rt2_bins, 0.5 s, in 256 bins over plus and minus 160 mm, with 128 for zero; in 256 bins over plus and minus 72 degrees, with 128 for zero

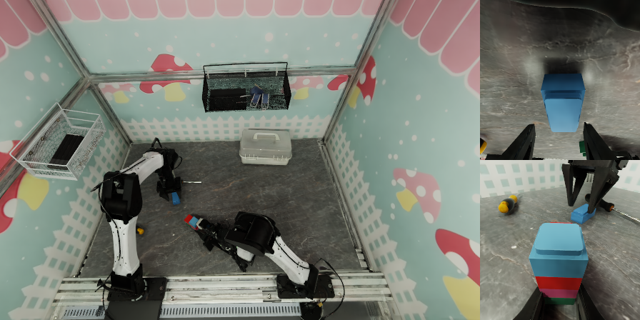R 220 102 18, 52 82 -24, 84 -54 0, 31. L 363 235 40, -25 -5 -97, 24 -97 -1, 47. Camera -100 -79 898, 62 0 -79, -1 -100 -1

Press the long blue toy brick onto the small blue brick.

0 128 128 128 128 128 128 255 128 128 121 128 128 128 122
